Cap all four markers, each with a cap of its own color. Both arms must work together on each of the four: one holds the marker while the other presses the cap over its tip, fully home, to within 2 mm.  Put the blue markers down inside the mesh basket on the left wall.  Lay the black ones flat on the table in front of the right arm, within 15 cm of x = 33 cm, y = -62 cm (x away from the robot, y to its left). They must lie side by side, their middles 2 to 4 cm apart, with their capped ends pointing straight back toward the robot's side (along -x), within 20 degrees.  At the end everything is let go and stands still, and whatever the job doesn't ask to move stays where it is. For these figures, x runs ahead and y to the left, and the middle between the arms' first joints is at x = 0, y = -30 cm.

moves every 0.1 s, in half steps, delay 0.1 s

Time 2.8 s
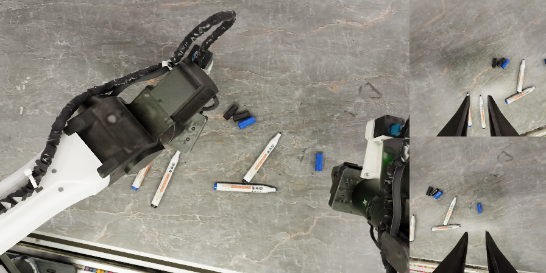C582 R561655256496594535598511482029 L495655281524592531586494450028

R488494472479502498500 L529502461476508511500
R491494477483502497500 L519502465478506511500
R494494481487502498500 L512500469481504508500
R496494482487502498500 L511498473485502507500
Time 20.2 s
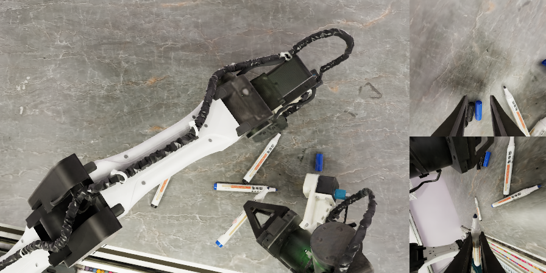C582 R522654242442564550548577458013 L532679287531594516547500412037

L495548487492502510500
L496538489493502507500
L498528488495502505500
L494504491498502500500
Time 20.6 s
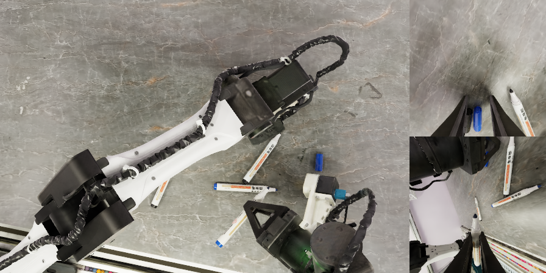C582 R522654242442564550548577457013 L531685286527595513547499412037

L488488490501500496500
L479488486
L472490483
L470490482
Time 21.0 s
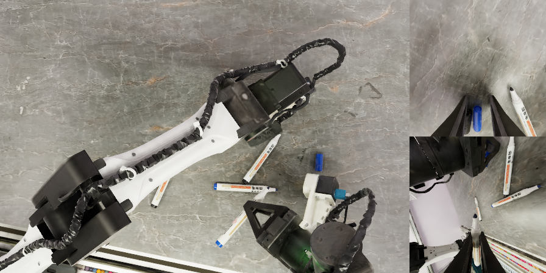C582 R522655242442564550548577457013 L530685285529595514546499411037

L470490482
L474492485
L481494488496502503500
L488498490
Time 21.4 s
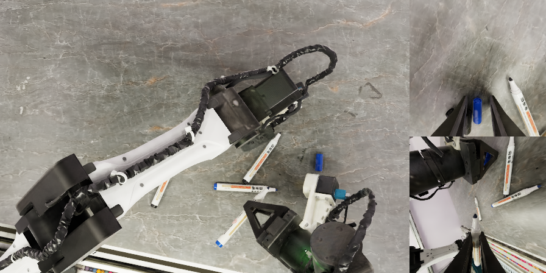C582 R522655242442564550548577457013 L527685283529595514546499411037

L487500488497502505500
L485510489495500507500
L483522487493500507500
L481530488492500510491
L479536486490500512492
L479538486490500512487
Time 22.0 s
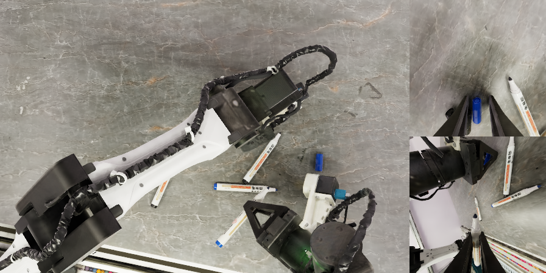C582 R522655242442564550548577457013 L527685283529595514546499411029

L479542486490500512491
L479540486492500512488
L479540486492500512493
L479536486492500510483
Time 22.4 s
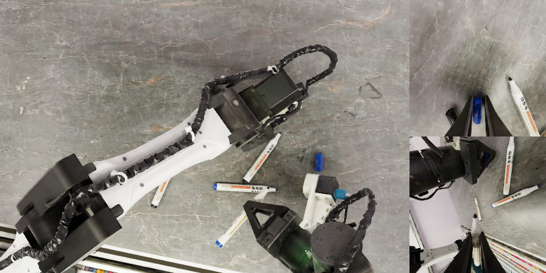C582 R522655242442564550548577457013 L528685283529595514546499411016

L479534486492500510486
L481518488493500507488
L483504489495500505488
L489476494500500500488
L493446497503500493490
L493438497505500493490
L498420498503496483490
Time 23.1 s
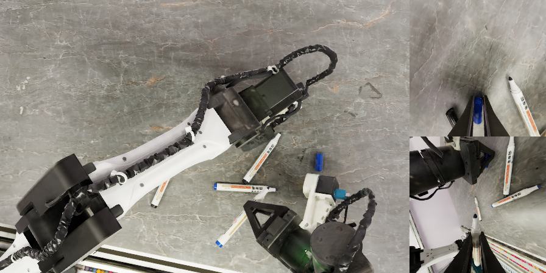C582 R522655242442564550548577457013 L527684283529595514546499411014

L502408502501492475490
L504424499499492478490
L510440498492486469490
L508454498484480462490
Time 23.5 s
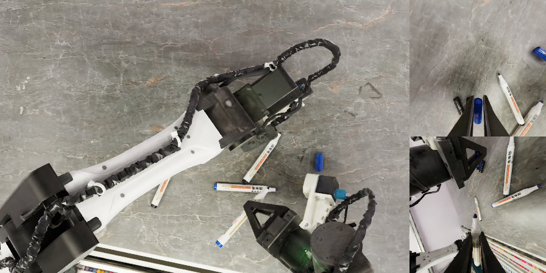C582 R522655242442564550548577457013 L528676282535592516547497412014

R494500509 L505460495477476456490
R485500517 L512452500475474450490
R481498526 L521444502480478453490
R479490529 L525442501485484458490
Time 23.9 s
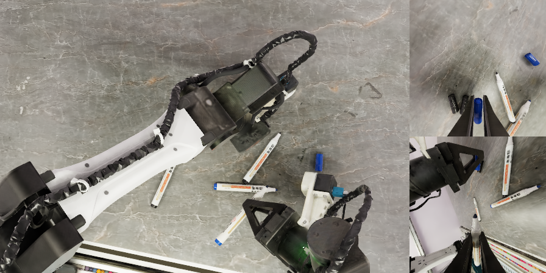C582 R521656243442566549548575456013 L527676281545589511555481419014

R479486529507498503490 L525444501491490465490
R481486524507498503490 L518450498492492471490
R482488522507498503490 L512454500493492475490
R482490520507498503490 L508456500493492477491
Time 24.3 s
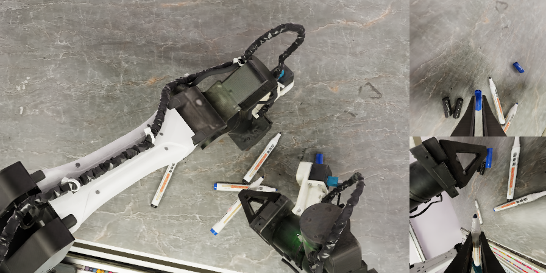C582 R519656247443566549548575455013 L529674281555583508557470424000

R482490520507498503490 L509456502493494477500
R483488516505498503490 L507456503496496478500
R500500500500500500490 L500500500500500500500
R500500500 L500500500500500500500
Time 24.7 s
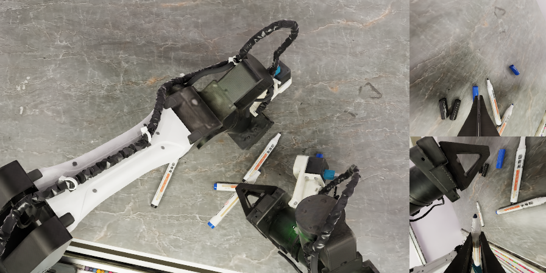C582 R518656249443566549548575455013 L529674281558581507558466426000

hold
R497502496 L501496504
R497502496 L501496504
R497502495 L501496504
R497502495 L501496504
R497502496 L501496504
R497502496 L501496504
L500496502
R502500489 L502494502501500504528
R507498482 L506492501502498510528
